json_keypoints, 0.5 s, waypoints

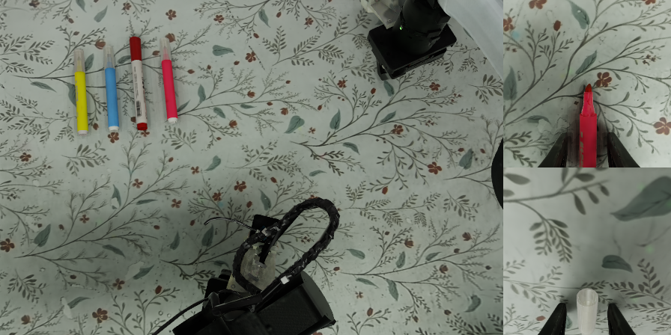R 467 -281 13, -2 0 -100, 27 -96 0, 35. L 189 -16 18, 38 -16 -91, -40 -92 0, 36. Camera 154 -6 750, 26 -5 -97, -17 -99 0
{"right": {"points": [470.4, -280.5, 133.2, 459.9, -254.2, 13.3, 475.0, -307.6, 13.1]}, "left": {"points": [143.4, 3.1, 126.8, 178.0, -41.7, 17.4, 200.0, 9.3, 17.6]}}

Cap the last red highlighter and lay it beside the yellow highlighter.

{"right": {"points": [470.0, -279.9, 135.5, 465.0, -270.8, 15.5, 470.5, -290.0, 15.5]}, "left": {"points": [143.4, 3.1, 126.8, 185.0, -25.4, 17.5, 193.0, -7.0, 17.5]}}
